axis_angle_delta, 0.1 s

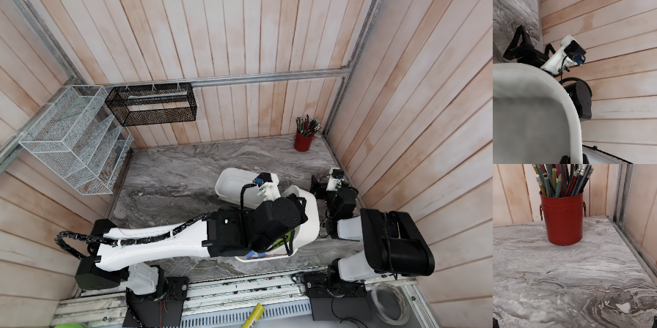R 371 -338 127, 98 -5 -18, -6 -100 -5, 95. L 155 -159 337, 61 -69 -38, -5 -52 85, 6. Camera -88 -21 805, 63 1 -78, -1 -100 -3

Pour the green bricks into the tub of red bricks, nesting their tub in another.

right position: 0.0 0.0 0.0
left position: 0.5 1.4 0.6; rotation: -1.00 0.06 0.00 12.3; gripper: 0.0
